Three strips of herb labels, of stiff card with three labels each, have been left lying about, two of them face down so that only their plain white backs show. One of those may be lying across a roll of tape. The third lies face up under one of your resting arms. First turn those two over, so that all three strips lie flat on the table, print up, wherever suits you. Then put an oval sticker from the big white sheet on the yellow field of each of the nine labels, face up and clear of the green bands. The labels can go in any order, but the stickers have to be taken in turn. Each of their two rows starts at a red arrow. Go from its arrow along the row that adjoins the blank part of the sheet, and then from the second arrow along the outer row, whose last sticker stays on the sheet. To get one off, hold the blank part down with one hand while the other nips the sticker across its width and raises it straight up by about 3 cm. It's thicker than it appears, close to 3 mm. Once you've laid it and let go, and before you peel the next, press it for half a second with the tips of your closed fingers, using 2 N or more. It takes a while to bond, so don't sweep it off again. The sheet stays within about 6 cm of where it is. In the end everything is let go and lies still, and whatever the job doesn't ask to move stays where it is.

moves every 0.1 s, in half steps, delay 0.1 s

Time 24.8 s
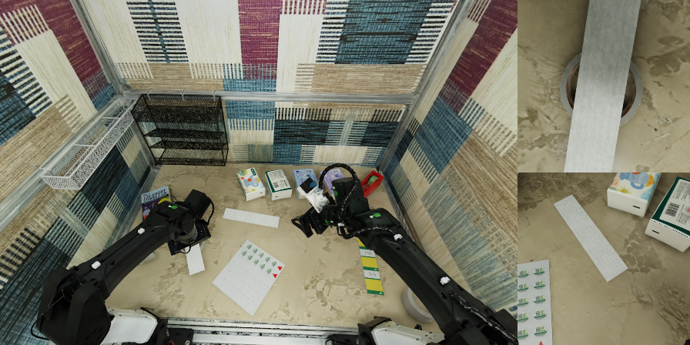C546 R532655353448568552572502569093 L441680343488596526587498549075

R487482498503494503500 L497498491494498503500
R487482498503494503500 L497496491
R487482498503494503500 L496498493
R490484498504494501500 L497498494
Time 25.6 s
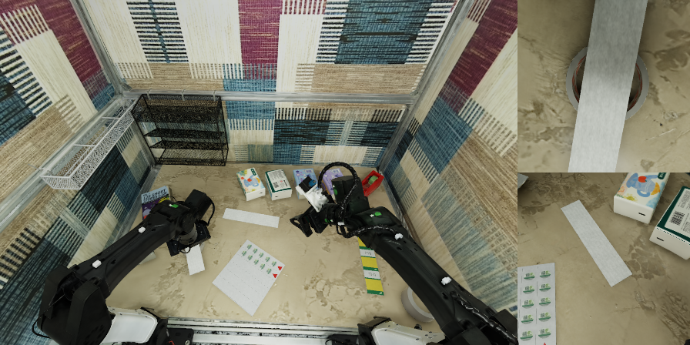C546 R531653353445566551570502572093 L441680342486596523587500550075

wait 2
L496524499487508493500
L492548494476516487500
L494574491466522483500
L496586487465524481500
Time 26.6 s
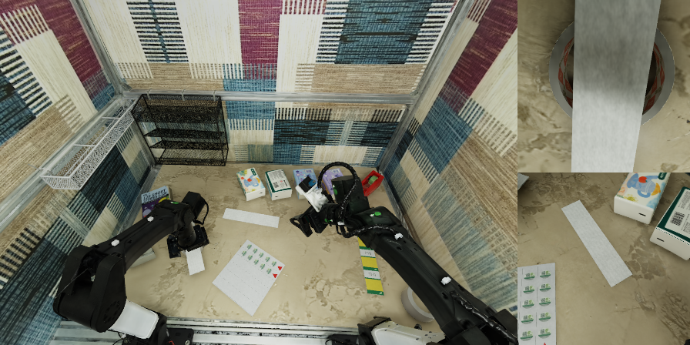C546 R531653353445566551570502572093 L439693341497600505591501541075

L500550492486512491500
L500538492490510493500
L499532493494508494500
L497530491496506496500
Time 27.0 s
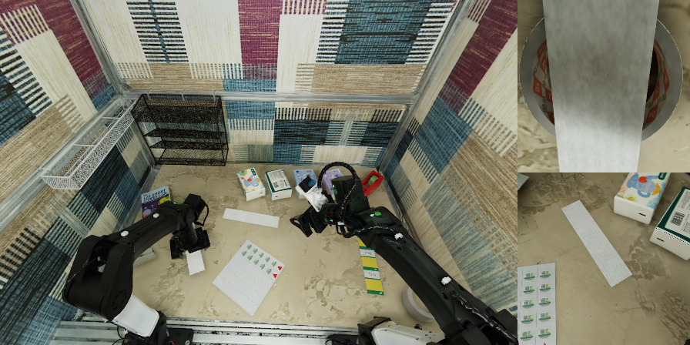C546 R531653353445566551570502572093 L440698341500600500593500537075

L496532490496504496500
L496532490
L496532490
L497530491
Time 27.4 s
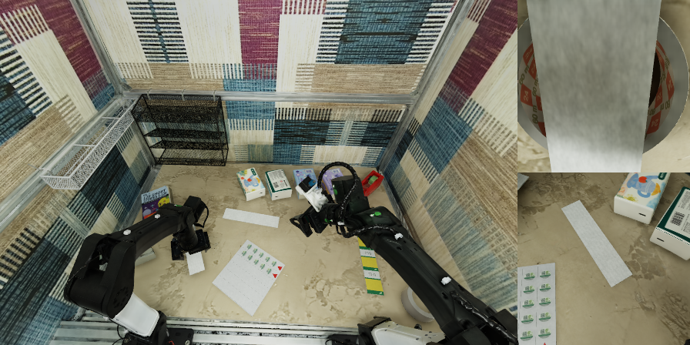C546 R531653353445566551570502572093 L440701341501600500593499536075

L497526491
L496520490
L495516489
L496514487
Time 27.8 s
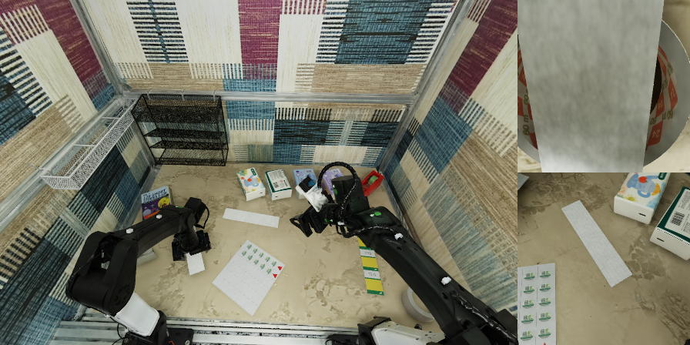C546 R531653353445566551570502572093 L440703341501600500593499536075

L495514486
L495514486
L495510489
L499506496
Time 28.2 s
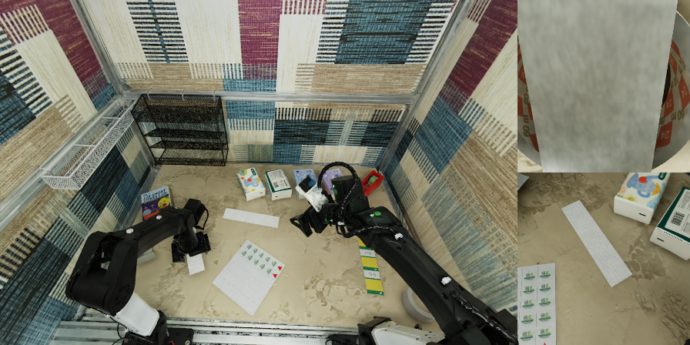C546 R531653353445566551570502572093 L440704340502600499593499536075

hold
hold
hold
hold
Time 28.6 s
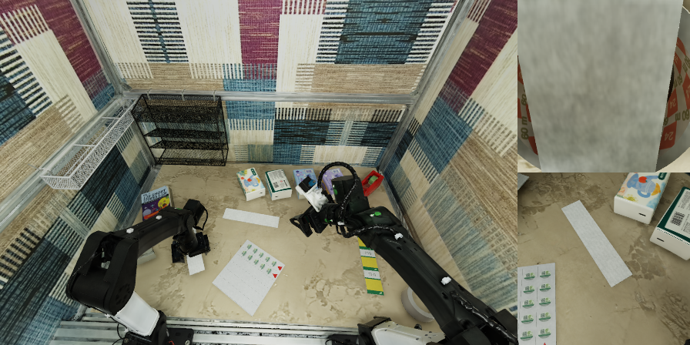C546 R531653353445566551570502572093 L440704340502600498594499535075

hold
L499500499499498501470
L499500499499500501470
L499500499500500500483
L499498499500498500494
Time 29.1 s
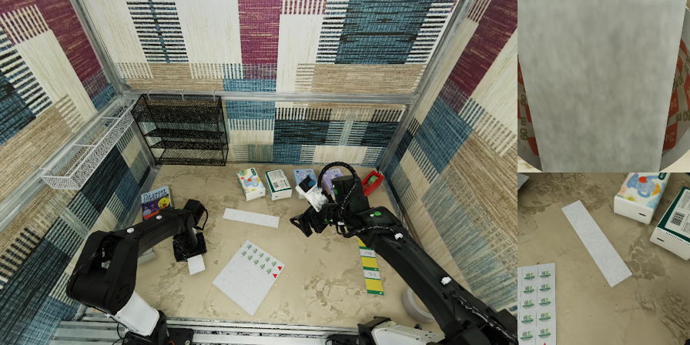C546 R531653353445566551570502572093 L440704340502600498594499535051

L499498499500498500494
L499498499500500500494
R496500496493500507500 L499480499500500500504
R490500493486498517500 L500460500
R486502488481496524500 L507432502503502494500
R482502484477494528500 L515406504507504490500
R487502487481496524500 L517416506509504489500
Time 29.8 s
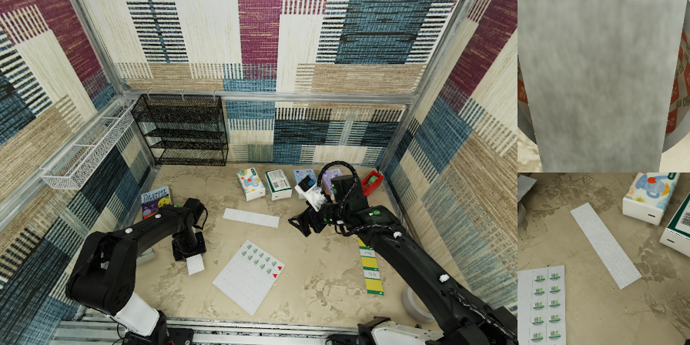C546 R529652352441565547568509573093 L440701339503600496594499535051

R486504486480494525500 L534434498512508478500
R485506484478494527500 L550454488512514469500
R483510483476494529500 L565458487515520458500
R480512483473494532500 L574458487518522452500
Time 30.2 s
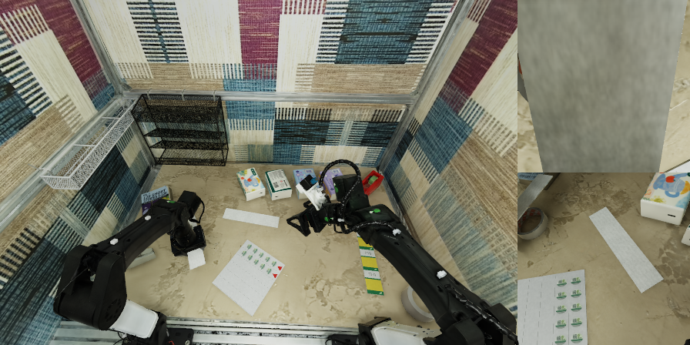C546 R527652351433562541565522573093 L444692340512599502594488533051

R479516481473494532500 L579460493521524449500
R480520480471492534500 L583460497522526448500
R480522480471492534500 L586460500525526448500
R482522481473492535500 L589458500526526447500
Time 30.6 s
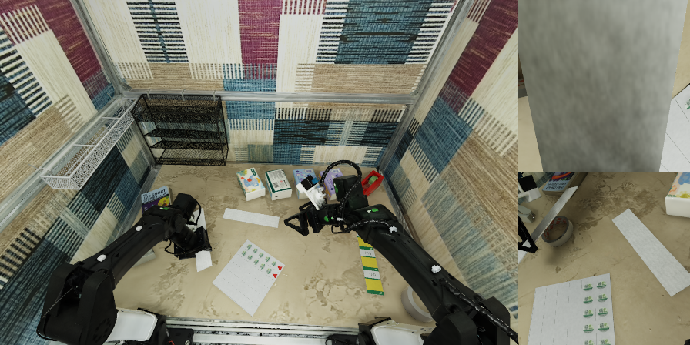C546 R524653349424557533559538571093 L453688337533594506591466524051

R482522481473492535500 L589456500528526445500
R482520481474492534500 L590454501529526444500
R482518481474492534500 L590452504531526442500
R482518481474492534500 L590452504531526442500
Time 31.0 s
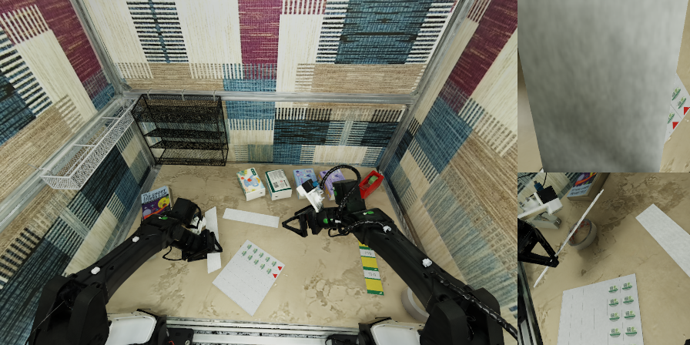C546 R521655347416549524551554567093 L463686335554583509583445512051

R482520481474492534500 L590450504532526441500
R483520483474492534500 L590448504531526440500
R485520484475492535500 L590444504532524438500
R486520483475492535500 L589440506532524438500
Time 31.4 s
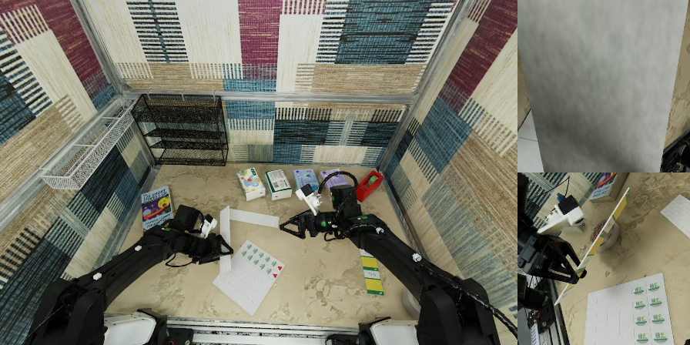C546 R518658345409539517540568561093 L474684334573568508568427500051

R486520483475492535500 L589438506533524437500
R486518483477492534500 L589436506533524437500
R488516484478492535500 L589438506533524437500
R486516483480492534500 L586440503533524437500
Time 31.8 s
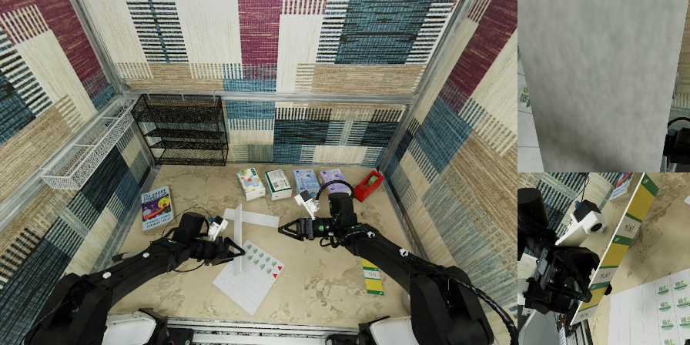C546 R516663343404527511528581552093 L485683332588548506548413488051

R486516483481492535500 L585436501535524435500
R486514483483492534500 L583430503539524434500
R485510481484492535500 L582424501541524433500
R485506479485490534500 L581420497542524431500
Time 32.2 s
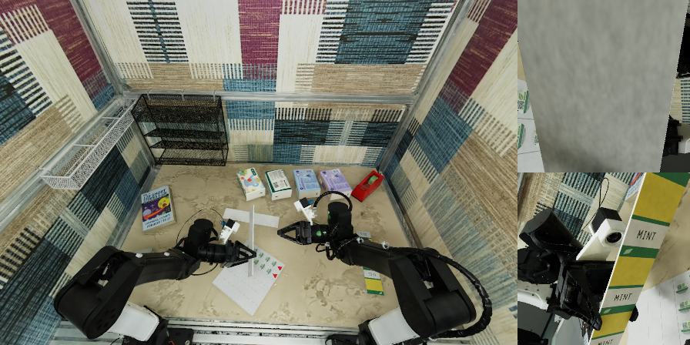C546 R514669342401514507515590540093 L496684332596527501526406480051

R471492481494492525500 L559420495539518443500
R462478484503494517500 L538424491535514455500
R456470487508496511500 L521426490530510465500
R473482495507500507500 L510432490526508475500
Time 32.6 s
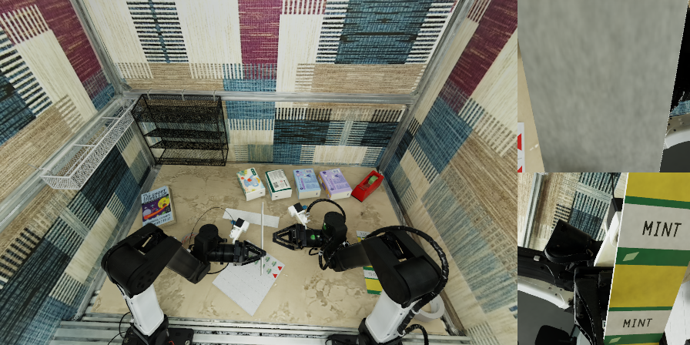C546 R509670340400503502504594534093 L504681333600509497508404472051

R480492505504504504500 L507450490520508483500
R483498508503506503500 L506466489516506488500
R480498505 L507470490513506490500
R480500505 L506472492513506490500
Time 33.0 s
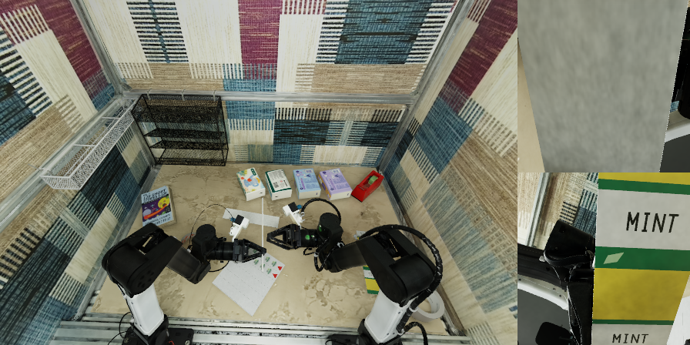C546 R504669339400501501501593536093 L505677333600503496502406467051

R483500505 L503480494509504494500
R484500507 L501486499506502494500
R484502507 L501490501
R489502505 L501492501
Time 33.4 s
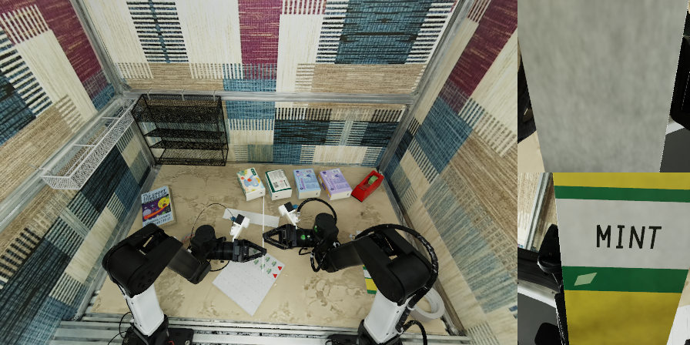C546 R501668340400501501501593537093 L505675331600500494498407463051

R494504506
R499502504
R501504504
R501504501
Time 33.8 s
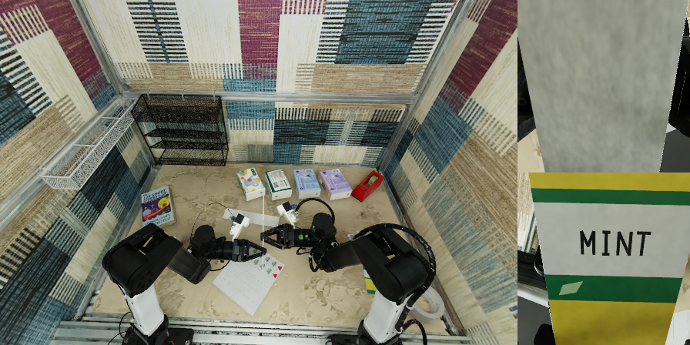C546 R500668340400501502501593537093 L505674331600499494497407463051

R501504501
hold
hold
hold
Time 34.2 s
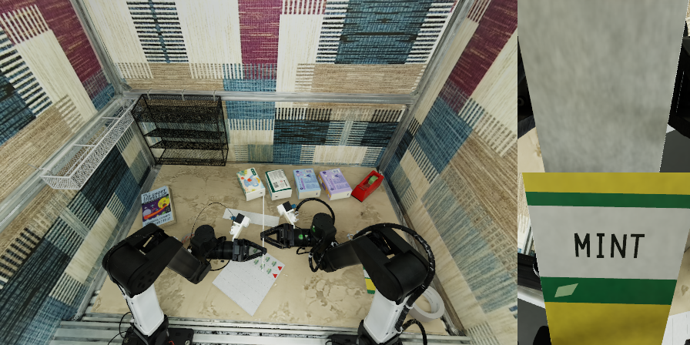C546 R500668341400501503502593537093 L505674331600499494497407462051

R500502497
R501504496
R501504496
R503504497
R500504497
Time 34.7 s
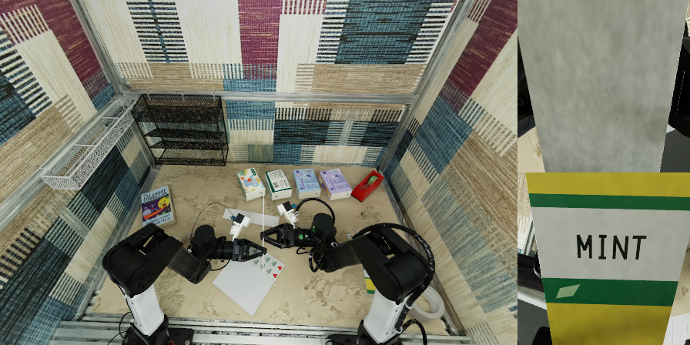C546 R500668341400500503501593537093 L505674332600499494497407462051

hold
hold
hold
R500502500499500499460
R500500500499500499460
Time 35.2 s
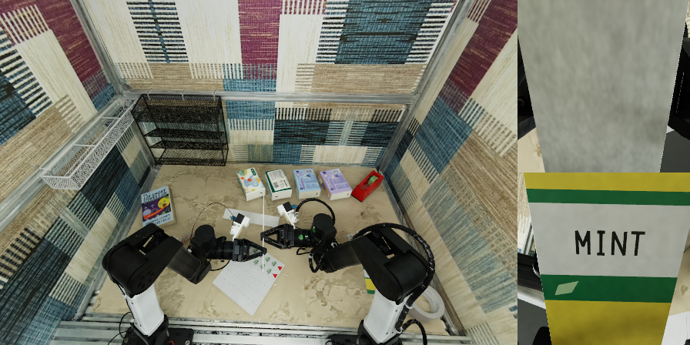C546 R500669340400500503502593537084 L505674332600499494497407463051

R500500500499500499471
R501500499500500500491
R500498497500498500494
R500498497500498500495
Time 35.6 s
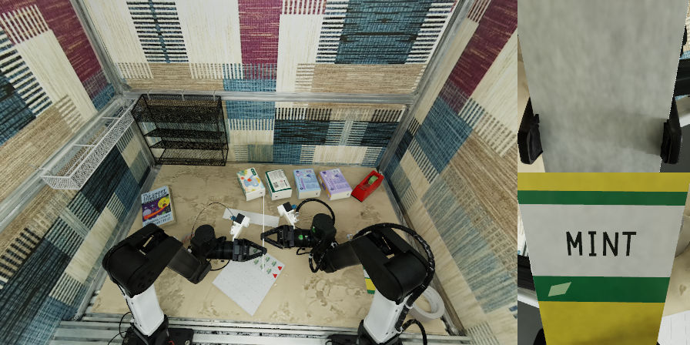C546 R500669341400501504502593536051 L505674331600499494497407463051

R500498497500498500495
R500498500500500500505 L499502501500500500524
L497502500500500500524
R521498499499500496500 L470502501500500500516
R542498498499502490500 L443502502
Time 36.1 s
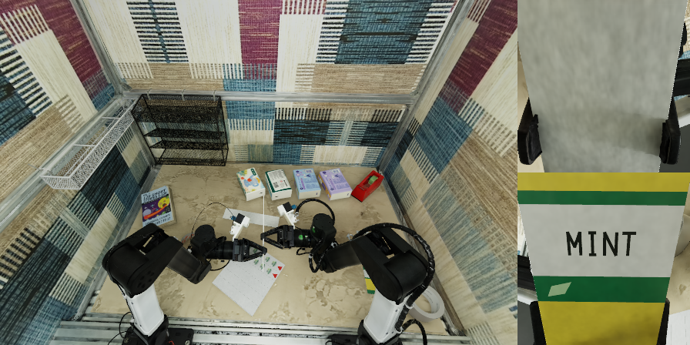C546 R500669341400501503502594535051 L505674331600499494497407463073

R555498497495506477500 L446502516511508509500
R559502501492508466500 L463498525525518517500
R554516498488508456500 L485494531535528525500
R552530499482508450500 L491504534538532530500
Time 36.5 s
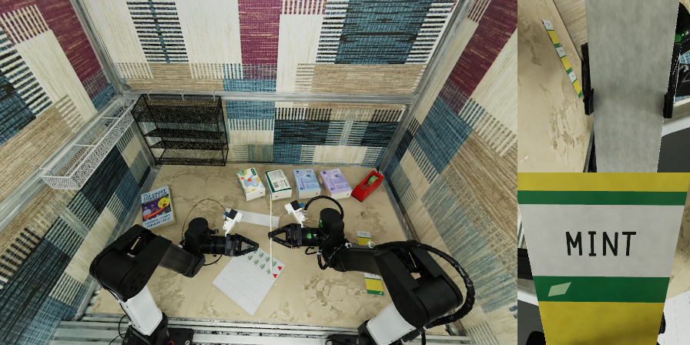C546 R507666340401511507512593535051 L499673337600504493501410457073

R555542499477510447500 L487530527532534536500
R559546495475512446500 L481546521528534540500
R560546492477514444500 L478544524529536541500
R561540491480512445500 L477544528532538544500
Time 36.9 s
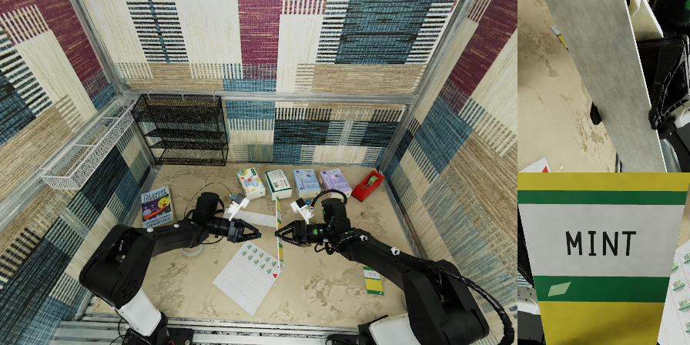C546 R514669341406534510535590526051 L500671346597519485506421439073

R564536491481512446500 L474544528533538546500
R567532494484512446500 L471544525535538547500
R567532494484512446500 L467544518533538546500
R567530494485512447500 L466546511529536544500
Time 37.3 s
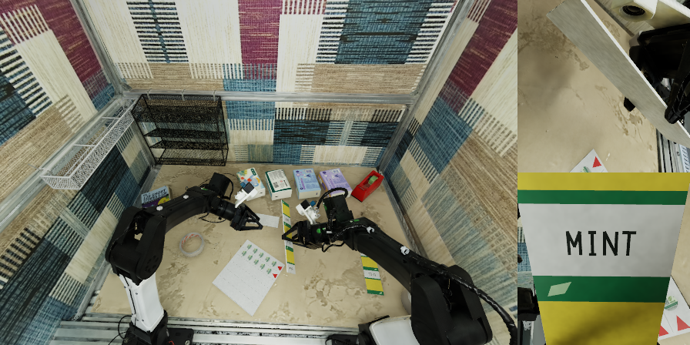C546 R521674340418557510558580516051 L501672356588541477509438422073

R567530497485512447500 L467544512526534544500
R568534498485514447500 L470540521526532541500
R569538500484514446500 L474536525528532540500
R569540500482514447500 L476536527528532540500
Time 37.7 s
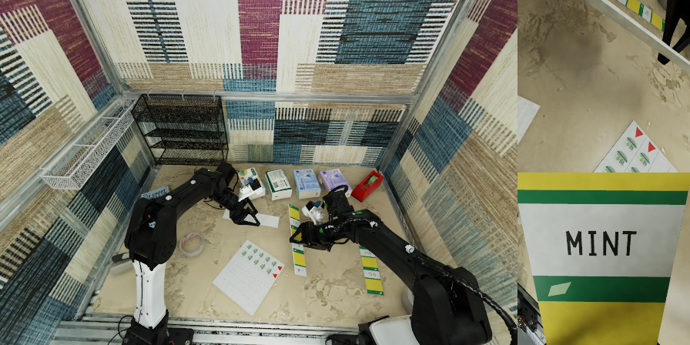C546 R529678340435575511576564508051 L498676363575561476507456411073

R569542500482514447500 L478536527528532540500
R568540498482514447500 L481538527526532541500
R569542500484514446500 L480538528526532541500
R568540498484514446500 L478540529526530541500
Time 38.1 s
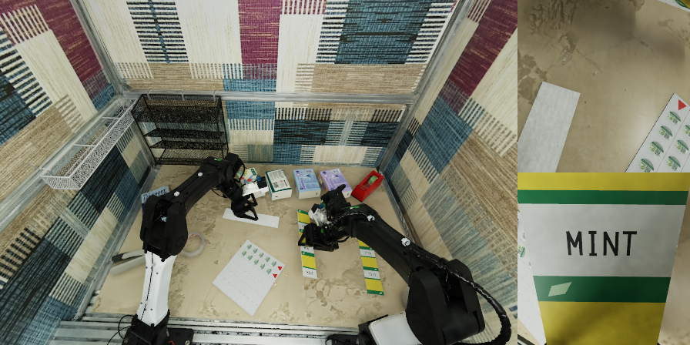C546 R538685340456589508590544499051 L498678372560578480501475403073

R562540498484514449500 L476540527523528539500
R558534499485514453500 L476538524521526536500
R551528501486512460500 L479534518517524531500
R537514501492510472500 L480530505507516524500
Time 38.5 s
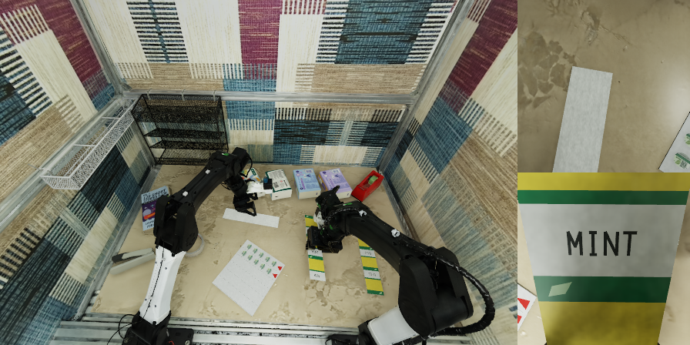C546 R546691339477597502597523492051 L496681379545589489491492401073

R530510502493508476500 L483528500503514520500
R525508500495508480500 L484526498501512518500
R524512502493508482500 L489524503503512517500
R525512500493508482500 L490526501501512516500
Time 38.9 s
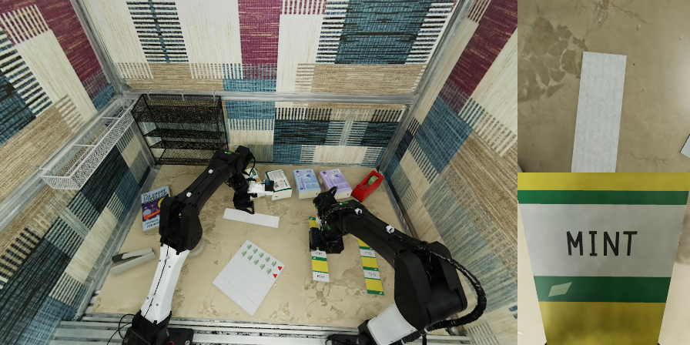C546 R549694339487599501599513489051 L495682382537593493486498401073

R524512499493508482500 L492526500501512516500
R523510500493506482500 L492526500500512514500
R521510499493506482500 L490526498500510514500
R517506500495506486500 L490524493497508511500
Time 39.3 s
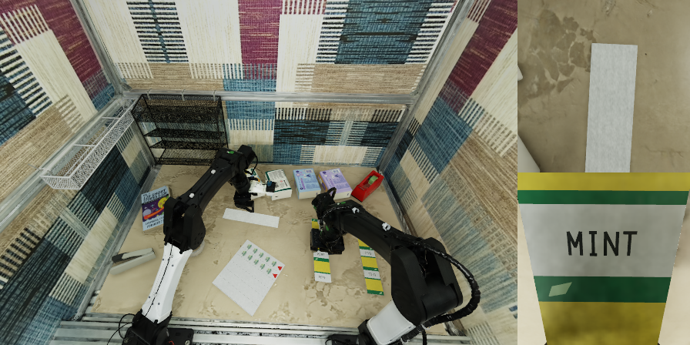C546 R552696339494600499599506487051 L495683385532595497482503402073

R513500502496504490500 L492522489494506508500
R510496502496504493500 L493520487491504506500
R508496500496504493500 L495520486491504506500
R508496500496504493500 L495520486491504506500
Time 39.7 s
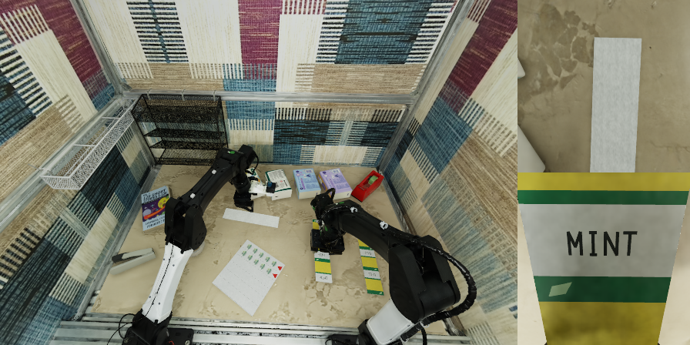C546 R553697339497600498599503487051 L494683385530595498481504402073

R507498499496504496500 L495520486491504506500
R506498500496502496500 L496518487491504503500
R504500499 L499512490494502503500
L500502494
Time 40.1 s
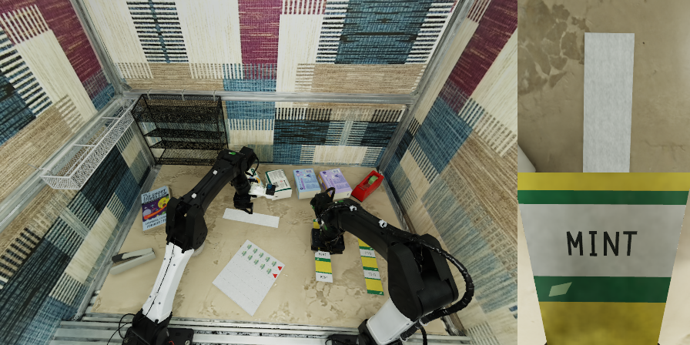C546 R553697340499600497599501486051 L494686384528596495479501402073

hold
hold
hold
hold
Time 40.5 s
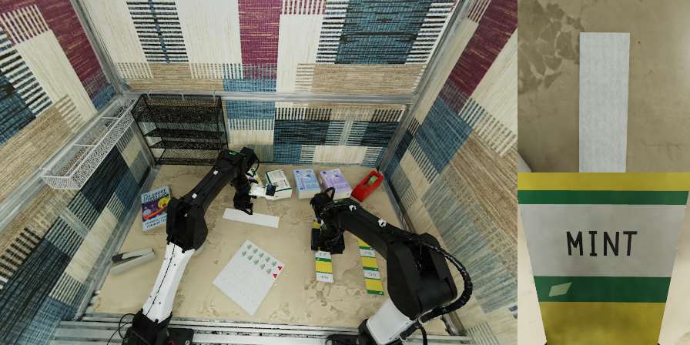C546 R554697339499600496599500486051 L494686383527596494479500402073

hold
R500514500 L487522507501500513500
R503528500 L472542514502500528500
R501540499 L466566514504500538500
R504550496 L465578509504500544500
R503540494 L472556502502500534500
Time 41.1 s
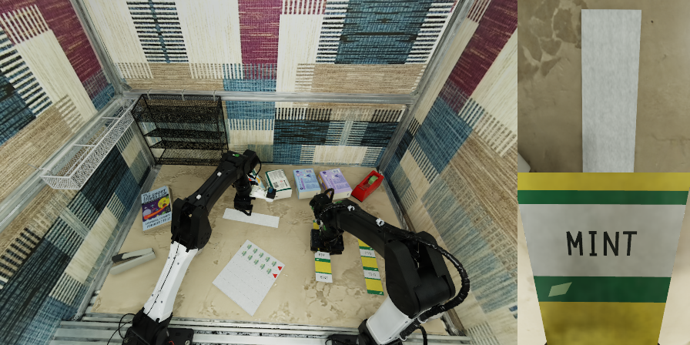C546 R554699340499600496599500486051 L491692385517598495478499402073

R501536499 L477552502502500528500
R500530500 L480548503502498525500
R501532499 L482550504502496523500
R503528494 L486544503501496518500
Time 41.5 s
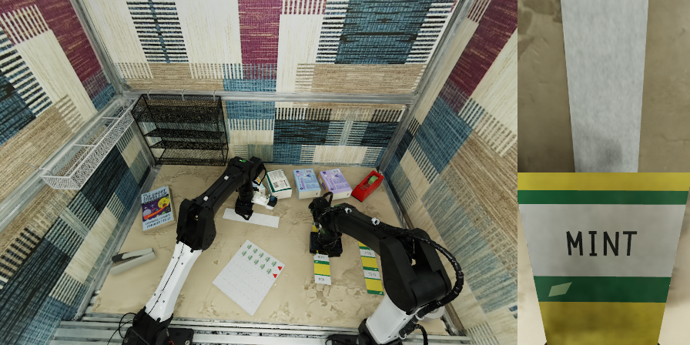C546 R553704340499600497599500486051 L489699385504600496476497403073

R503524494 L487540501500496514500
R503520494 L489536503500496508500
R504520493 L490532501500494506500
R504518493 L492526500501494504500
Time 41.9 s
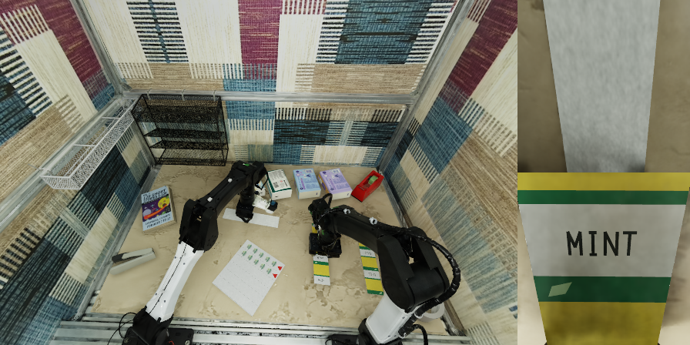C546 R553706340499600497599500486051 L489704385498600496476496403073

R504516490 L494520503503494503500
R503514492 L493514504504496501500
R504512490 L496510504504496501500
R504512490 L494516503
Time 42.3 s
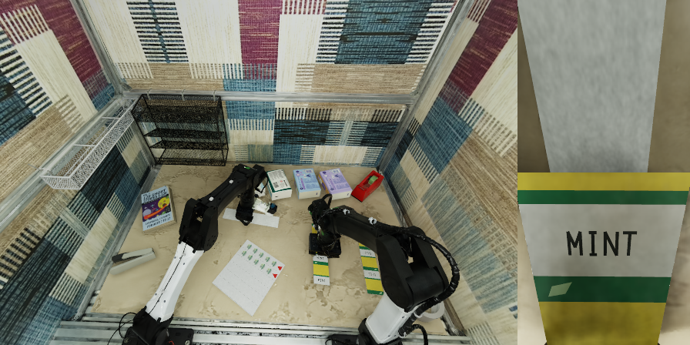C546 R553706340499600497599500486051 L488708385497600495476495403073

R504512490 L494514503
R503510492 L494514503
R501506496 L494514503
L494514503
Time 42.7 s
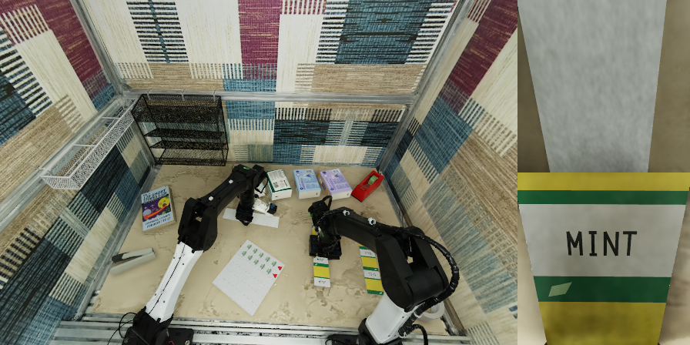C546 R554707339499600496599500486051 L488708385498600496476495403073

L494514503
L494514503
L494514503
L494514503
R500500497500500500514 L494514503501496501471
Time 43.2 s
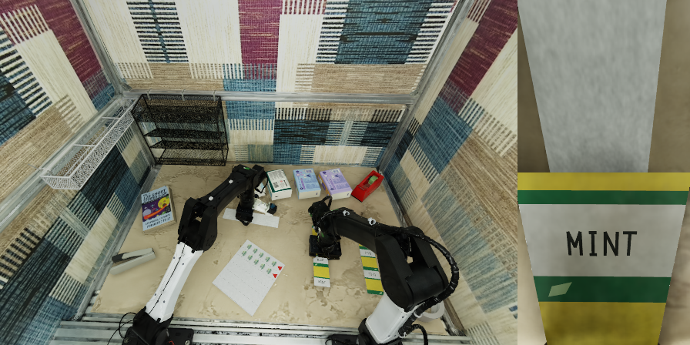C546 R554708339499600497599500486051 L488708385498600496476495403073

R500500497500500500514 L494514503501496501471
R500500500500500500510 L493512498499496501483
L490512493496496504495
L492512491496496504495
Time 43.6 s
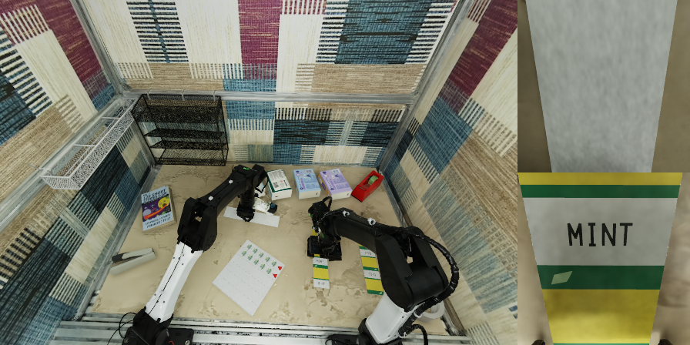C546 R554708339500600496599500486064 L489708386499600499476498403051

L492512491496496504495
R500478503 L494486491496496504505
R499458504 L495462489496496504500
R499430504 L499430487497494497500
R498406507 L502404487500492489500
R486404511512494516528 L506408475492486477500
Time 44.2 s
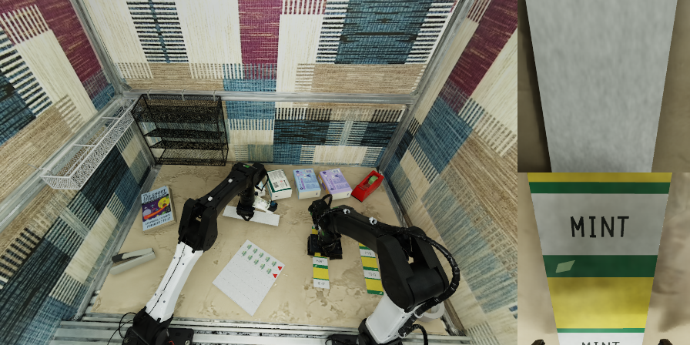C546 R554704339500600495599499486064 L488704386498600498477497403051

R473412510517486529528 L512410466484482466500
R463424508518482538516 L520404461481478454500
R455430513521478544500 L519402462480474450500
R447430520525476548500 L516408462478472449500
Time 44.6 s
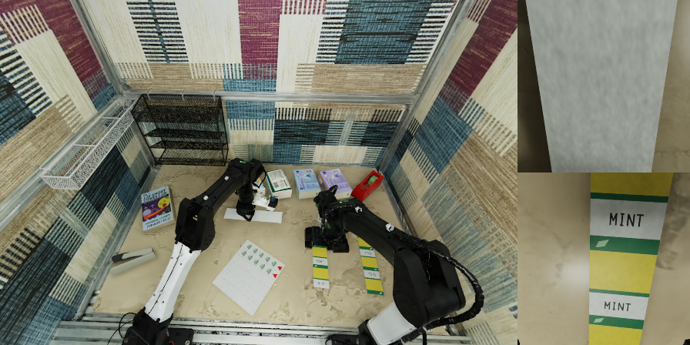C546 R551693341489599502599511491092 L490698381510599489483490402051

R442430526529474553500 L525412468480472445500
R439430529530474554500 L530418468480472445500
R439434529530474554500 L533418471481472443500
R439438526530474554500 L536418474482472442500
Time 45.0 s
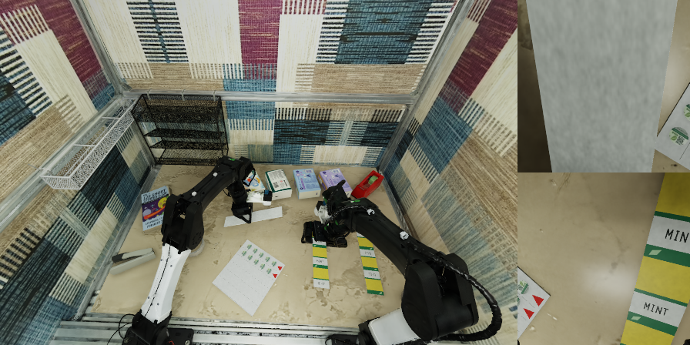C546 R545685343467594510594533503092 L491692374531592477494478403051

R439438523533472554500 L534416475484474440500
R439440523533472554500 L534414478484474440500
R439438523535472556500 L534414481484474440500
R439438526536472557500 L536416482484472440500
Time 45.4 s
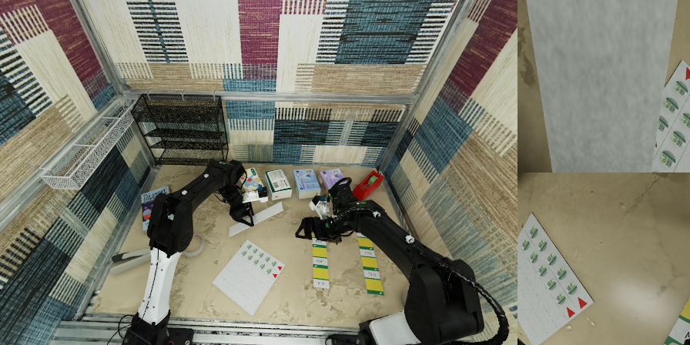C546 R538679346445582515583553517092 L494687367553580472502466406051

R440438525536472557500 L534418481484472440500
R440436525537472559500 L533418482485472439500
R440438525537472559500 L531416486487472438500
R440442525537472559500 L531416489487474438500
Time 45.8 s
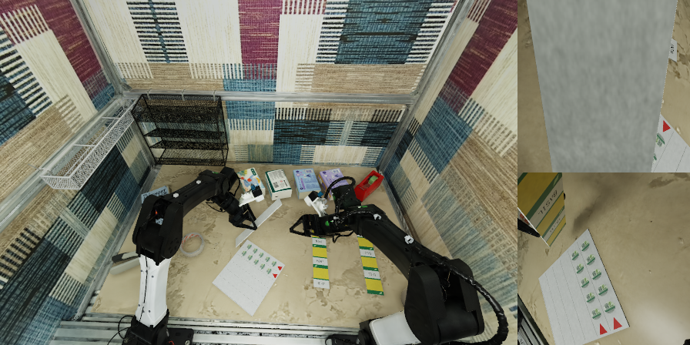C546 R531674349426565517566568532092 L497684361572563471507452412051

R443448525536472557500 L530416493487474438500
R443450525536472557500 L530418493488474436500
R444448523534472558500 L528418495490474438500
R446448522534472558500 L527416496491476436500
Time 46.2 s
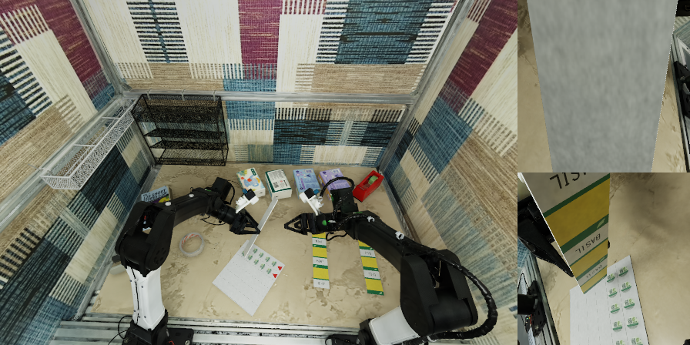C546 R523672352411543516545576547092 L499682355588542477509438422051

R449446519537472559500 L530410502494478436500
R447446515539470557500 L530408499498478435500
R447444512542468557500 L527408490497478433500
R440442508536474543500 L524408488501484443500
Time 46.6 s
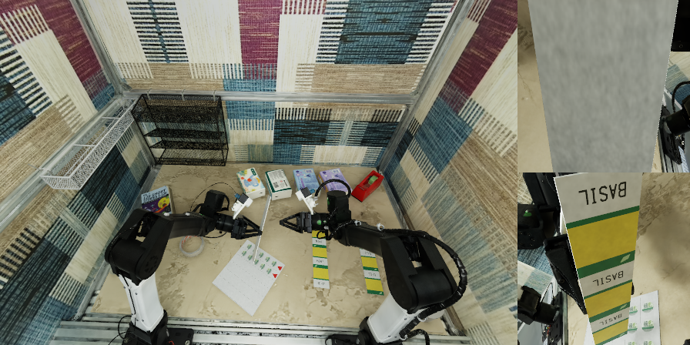C546 R517671356402519511522579557092 L501682354596523487508428431051

R438444499531480532500 L519414488506488452500
R441448491525486520500 L510426490508492462500
R462448490521492513500 L506436497512494472500
R473458501518496510500 L504440510516496479500
